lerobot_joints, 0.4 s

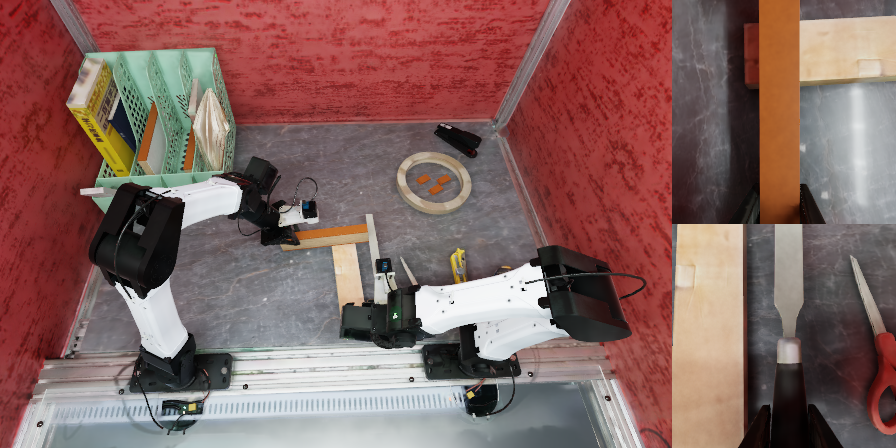R joints 83 76 35 -46 31 79, 114 -126 54, 52 -3 -85, 4 -100 6, 22. L joints -25 106 64 -32 30 59, 303 72 51, 0 -54 -84, -100 -1 1, 22. Camera -164 -1 848, 53 -3 -85, -4 -100 1
{"right_j1.pos": 83.0, "right_j2.pos": 76.1, "right_j3.pos": 34.9, "right_j4.pos": -45.7, "right_j5.pos": 31.1, "right_j6.pos": 78.9, "right_grip.pos": 24, "left_j1.pos": -24.7, "left_j2.pos": 105.9, "left_j3.pos": 63.8, "left_j4.pos": -32.2, "left_j5.pos": 29.6, "left_j6.pos": 59.3, "left_grip.pos": 24}

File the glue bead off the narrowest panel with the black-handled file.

{"right_j1.pos": 75.4, "right_j2.pos": 83.6, "right_j3.pos": 42.0, "right_j4.pos": -46.1, "right_j5.pos": 31.0, "right_j6.pos": 67.2, "right_grip.pos": 0, "left_j1.pos": -24.9, "left_j2.pos": 105.7, "left_j3.pos": 63.7, "left_j4.pos": -31.9, "left_j5.pos": 29.8, "left_j6.pos": 59.2, "left_grip.pos": 0}
